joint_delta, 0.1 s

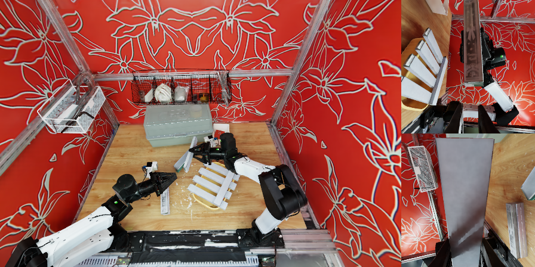R joints 23 91 49 24 -54 81, 326 -20 213, 20 96 -18, -15 -16 -98, 32. L joints -35 48 15 29 30 -91, 200 60 219, 43 -90 -8, 7 -5 100, 16. Camera -134 -63 859, 67 0 -74, -3 -100 -3

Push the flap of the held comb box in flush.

R508550475721480569493 L490518505558490501499
